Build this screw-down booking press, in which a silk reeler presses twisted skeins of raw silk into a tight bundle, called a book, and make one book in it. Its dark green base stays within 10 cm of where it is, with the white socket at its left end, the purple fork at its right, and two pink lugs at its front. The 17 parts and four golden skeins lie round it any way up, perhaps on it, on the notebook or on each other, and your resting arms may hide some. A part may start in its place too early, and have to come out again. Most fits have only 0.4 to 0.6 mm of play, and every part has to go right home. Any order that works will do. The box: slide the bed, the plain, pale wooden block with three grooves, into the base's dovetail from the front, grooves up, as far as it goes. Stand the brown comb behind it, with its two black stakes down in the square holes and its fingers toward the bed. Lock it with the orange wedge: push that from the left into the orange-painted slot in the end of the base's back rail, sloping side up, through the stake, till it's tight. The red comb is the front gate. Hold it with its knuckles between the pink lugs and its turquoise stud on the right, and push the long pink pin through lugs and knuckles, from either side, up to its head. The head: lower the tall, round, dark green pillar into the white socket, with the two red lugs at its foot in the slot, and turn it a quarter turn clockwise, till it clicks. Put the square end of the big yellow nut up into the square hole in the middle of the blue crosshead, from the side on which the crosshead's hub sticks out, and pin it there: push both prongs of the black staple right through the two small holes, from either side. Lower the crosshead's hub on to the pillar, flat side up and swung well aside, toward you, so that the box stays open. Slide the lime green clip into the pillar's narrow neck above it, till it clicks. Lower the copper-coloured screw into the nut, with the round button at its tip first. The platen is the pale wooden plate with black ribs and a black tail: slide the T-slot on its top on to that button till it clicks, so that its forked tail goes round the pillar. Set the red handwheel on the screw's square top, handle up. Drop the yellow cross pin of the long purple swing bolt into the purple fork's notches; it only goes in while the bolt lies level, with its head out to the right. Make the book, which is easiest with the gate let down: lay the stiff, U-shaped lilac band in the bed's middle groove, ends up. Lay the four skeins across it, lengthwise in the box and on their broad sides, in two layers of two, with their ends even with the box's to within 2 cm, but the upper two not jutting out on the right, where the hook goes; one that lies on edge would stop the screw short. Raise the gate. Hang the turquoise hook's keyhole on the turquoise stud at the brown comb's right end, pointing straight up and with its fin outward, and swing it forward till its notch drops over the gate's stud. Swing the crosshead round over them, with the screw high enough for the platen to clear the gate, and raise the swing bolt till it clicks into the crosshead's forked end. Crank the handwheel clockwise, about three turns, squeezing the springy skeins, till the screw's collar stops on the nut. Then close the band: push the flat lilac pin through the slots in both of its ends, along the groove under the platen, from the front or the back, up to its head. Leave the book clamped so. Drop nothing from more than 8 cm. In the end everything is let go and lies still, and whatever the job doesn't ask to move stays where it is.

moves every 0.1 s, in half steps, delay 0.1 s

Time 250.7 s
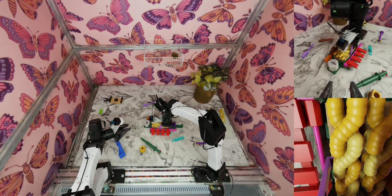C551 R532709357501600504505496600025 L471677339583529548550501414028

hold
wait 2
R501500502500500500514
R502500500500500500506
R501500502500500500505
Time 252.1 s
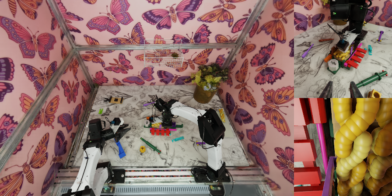C551 R532710356502600501504499600031 L471677339583529548550501414028

R504414493508504502500
R507394489507506504500
R536412487507516506500
R569440481506528508500
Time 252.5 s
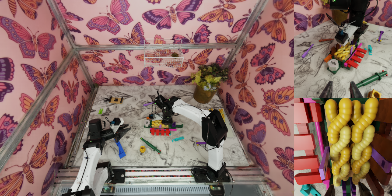C551 R532700358500600507506493600031 L471677339583529548550501414028

R574468476502528507500
R583488482502534509500
R577496491505536512500
R562500491505532512500
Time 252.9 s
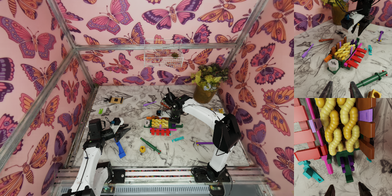C551 R544695356499600510520491597031 L471677339583529548550501414028

R564496494509534515500
R563494497510536517500
R555496494508532517500
R561494497510534519500
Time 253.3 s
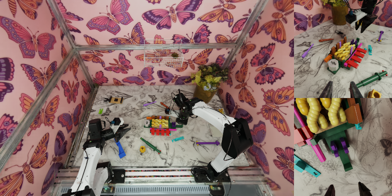C551 R557696356497599514538488592031 L471677339583529548550501414028

R562496499512534519500
R553498495508528517500
R556496498510532517500
R558498498512532519500
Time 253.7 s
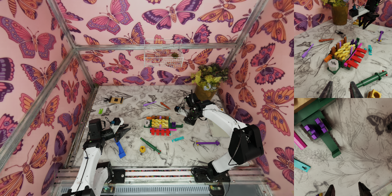C551 R569696356495598520555486582031 L471677339583529548550501414028

R551500494510528519500
R559498496510530519500
R558496500512532519500
R546500497510528517500
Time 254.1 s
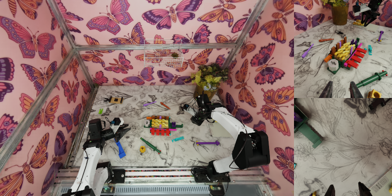C551 R581697356493597525569487571031 L471677339583529548550501414028

R552500499510530517500
R555498502512530518500
R548500500512526518500
R556498500512530518500
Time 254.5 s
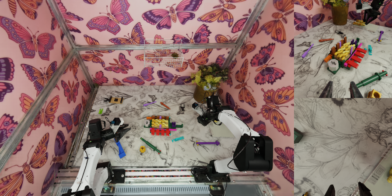C551 R592697356493595530581488557031 L471677339583529548550501414028

R557498502513530520500
R547498504514526518500
R553500503514530518500
R552498505514530518500
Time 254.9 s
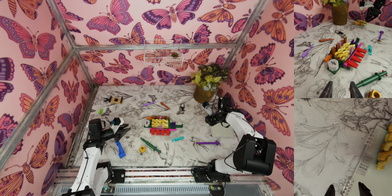C551 R604698357494593536591490541031 L471677339583529548550501414028

R544496507514526518500
R554500508514530518500
R556504508514530518500
R547508508512526518500
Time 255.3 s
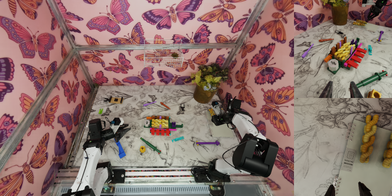C551 R616697357496590543597493523031 L471677339583529548550501414028

R542516513510524517500
R530520520510520517500
R525520523511518515500
R519516523511514513500
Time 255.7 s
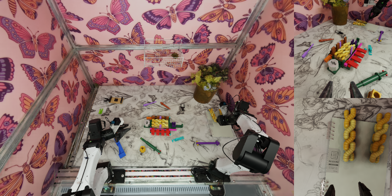C551 R623700357497589545599498511031 L471677339583529548550501414028

R512506519510510509500
R499508520508504508500
R491512520506502508500
R489516520506500508500
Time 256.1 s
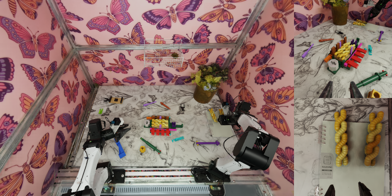C551 R627702359498588547600499505031 L471677339583529548550501414028

R489516518507500506500
R487516517507500506500
R486520515505500505500
R485522511502500507500
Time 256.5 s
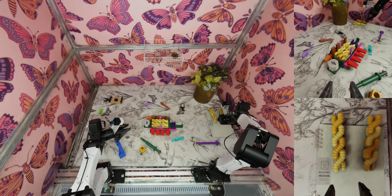C551 R628704361499587549600499504031 L471677339583529548550501414028

R483518508502498507500
R482512506502498507500
R481510503502498507500
R479510503502498507500
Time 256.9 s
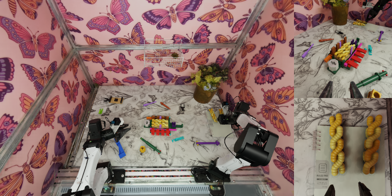C551 R628705362499587549600499504031 L471677339583529548550501414028

R479510501500498506500
R481508501500498506500
R489502503
R496502501
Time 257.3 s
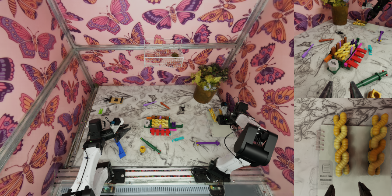C551 R626706362497587549600501504031 L471677339583529548550501414028

R496502499
hold
hold
hold
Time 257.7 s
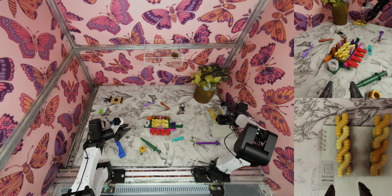C551 R626706362496587550600502504031 L471677339583529548550501414028

hold
R500510508500500500513
R498520516500498500513
R499530520500498500508
R498534522
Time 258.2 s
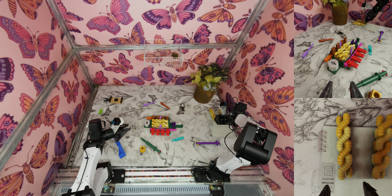C551 R625708364495587549600503505043 L471677339583529548550501414028

R502520517
R504516516
R506514516
R507518514
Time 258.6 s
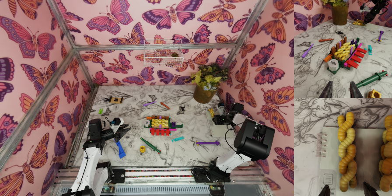C551 R625712366494587549600503506044 L471677339583529548550501414028

R504516509
R504512507
R504512509
R505514512
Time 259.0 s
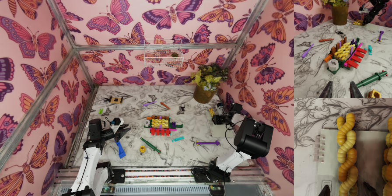C551 R625715368494587550600503506044 L471677339583529548550501414028

R506518510
R506514508
R507506506
R507502504
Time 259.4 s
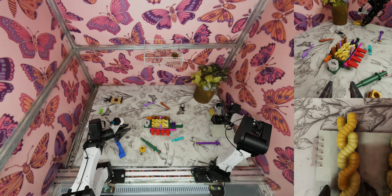C551 R625717369494587550600504506044 L471677339583529548550501414028

R506500501
R506502500
R506502500
R504502499
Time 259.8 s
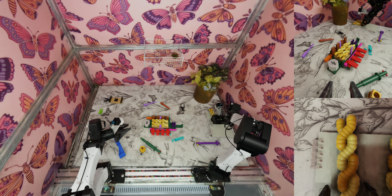C551 R625717369494586550600503506044 L471677339583529548550501414028

R504502499
hold
hold
hold
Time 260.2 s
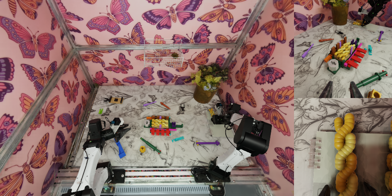C551 R625717369495587550600502505044 L471677339583529548550501414028

R500498500500500500460 L500500500500500500518
R500498500500500500460 L500500500500500500518
R500498500500500500475 L500500500500500500510
R500498500500500500475
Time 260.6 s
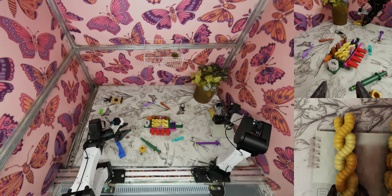C551 R625717369496587549600502505026 L471677339583529548550501414045

R500498500500500500475
hold
R500478502 L503498503506502501500
R500456500 L505496505514504503500
R492426498500500502490 L508494508525508506500
R486400498501498504490 L512492511535510509500
R487402501 L511496507531510508500
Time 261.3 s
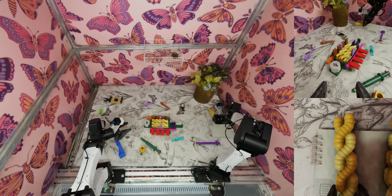C551 R625714368494588547600504505026 L471676340583527549549507413045

R462420494503496513490 L510492509533510507500
R435444481497494526490 L510490509535510507500
R414454474493492533490 L515490508537512508500
R407448476494492538490 L515488508539514508500
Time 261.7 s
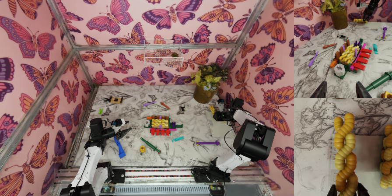C551 R620705367489588546599509506026 L472676341584524549546519413045

R404440480498492539490 L515486508541514509500
R406440480498494539490 L513488507541514509500
R405440478498492541490 L515486504541514509500
R403442477498492541490 L515486504541514509500
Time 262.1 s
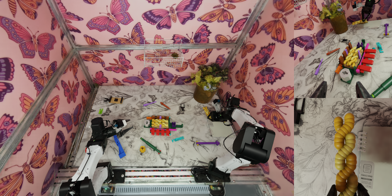C551 R607701364473587541596526509026 L474675343586519548540535415045

R405442478498494541490 L515486504541514509500
R403440477500494541490 L515488506541514509500
R401440477497494543490 L515488506541514509500
R403444475497492543490 L514488503539514508500
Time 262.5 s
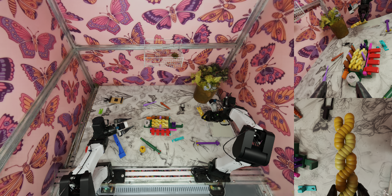C551 R594696361457583537590542510025 L476673345588514546533550420045

R402446473495492544490 L514488503541514509500
R400446470494492546490 L514488502541514509500
R403446469495494544490 L514490502541514509500
R401448466494494546490 L514488502541514509500
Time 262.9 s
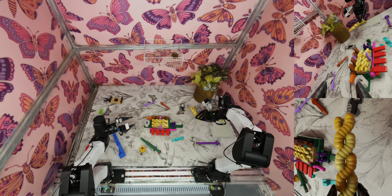C551 R581691358442575532581557512025 L477672346590510543527565429045

R400450464492494546490 L514488503541512509500
R404452465492494546490 L515488504540512506500
R405448469494492546490 L515486504542512507500
R406446474496494547490 L513484505541512509500
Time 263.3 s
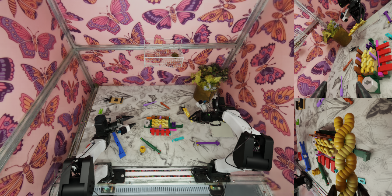C551 R567687353429565526569572510025 L479671347592506539521576439045

R409444477499494545490 L514482503541512509500
R407444476499494545490 L513480505543512509500
R409440477498494547490 L515480508544514507500
R412440480499494545490 L512480509542512507500
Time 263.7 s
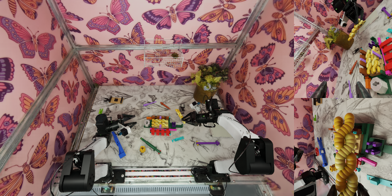C551 R554683349418553521555583508025 L481671348594504535515586452045

R412438482498494547490 L514478510546514508500
R411436483500492548490 L516476510549514510500
R431440488502494540490 L515478508541512509500
R435438489505494538490 L515482508543512509500
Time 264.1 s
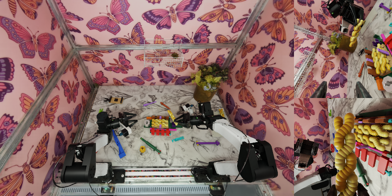C551 R541680345409538516539592503025 L483669349596501529509594468045

R432432491507494539490 L516488510545514509500
R423434484506492541490 L531488514549514510500
R423430484506492543490 L543486517549514510500
R448436493508496535490 L536488511535510507500
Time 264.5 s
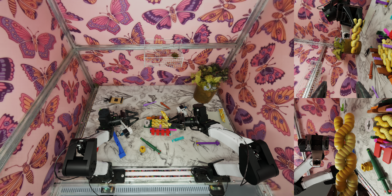C551 R530676342404525513525597500025 L486667350597500523503599488045

R455442497509498531490 L531492514522502504500
R459448498507498529490 L530500514510498501500
R458454495508498527490 L531500514506496501500
R466460497509500523490 L527496517504494501500
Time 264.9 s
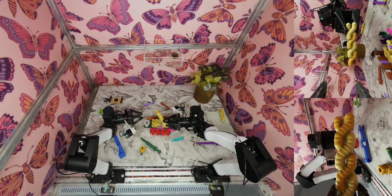C551 R522672340401512510512599498025 L492667350599500517501600499045

R475460502512502519490 L513492520504492499500
R479462503512502518490 L506496518500492500500
R481466501511502515490 L502500515500494500500
R484470500509502515490 L503498513
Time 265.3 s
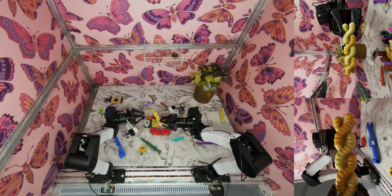C551 R517670340401505509505600497025 L494666351599499517500600501045

R485472500509502515490 L503498513
R485474500509502513490 L503498513
R488476499509502513490 L502498509
R494478500512502509490 L501500504
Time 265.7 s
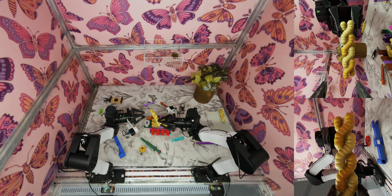C551 R515668339400501507501600495025 L494666352598499518500600501045

R500480502512504509490
R501482502511504507490
R501484502511504505490
R501486502509502504490
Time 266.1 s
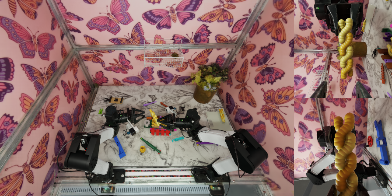C551 R514667339400499508499600496025 L494666352598499519500600501045

R500488500509502504490
R500490500507502504490
R500494500
hold
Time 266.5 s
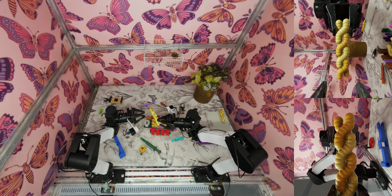C551 R514666339400497509497600500025 L494666352598499519500600501045

hold
hold
hold
L512498503
L525496506498502500500
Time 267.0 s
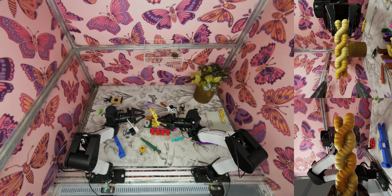C551 R514666339400496509496600500025 L495666352598500519500600501045

L535496509
L536498513
L522502512
L517502513
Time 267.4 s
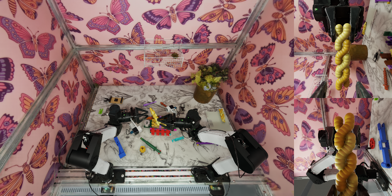C551 R514666339400496509496600500025 L501666352599500516500600501045

L515500512
L520498511
L514498510
L512500509
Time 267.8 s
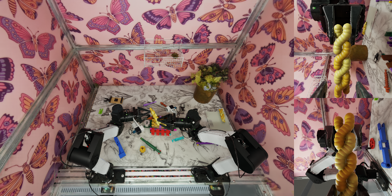C551 R514666339400496509496600500025 L503666353599500517500600501045

L512500509
L514500510
L516500510
L510500509
